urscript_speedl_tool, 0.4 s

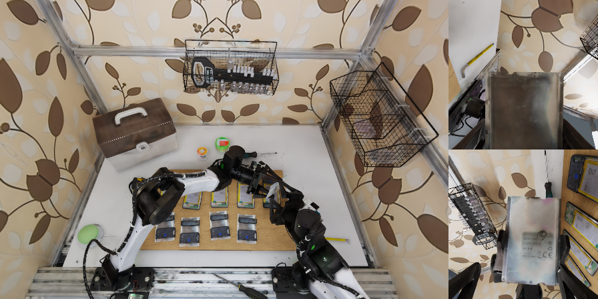R 186 697 354, -26 23 94, -22 93 -29, 84. L 187 725 390, 92 10 -38, 23 -92 32, 71. Camera 894, 1 79 61, 100 -1 0

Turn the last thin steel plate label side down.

speedl(in_tool([0.060, 0.035, -0.041, -0.51, 0.26, -0.40]), a=5) # right
rq_move(21) # right
speedl(in_tool([0.019, -0.102, 0.014, 0.60, 0.54, -0.41]), a=5) # left
rq_move(71) # left
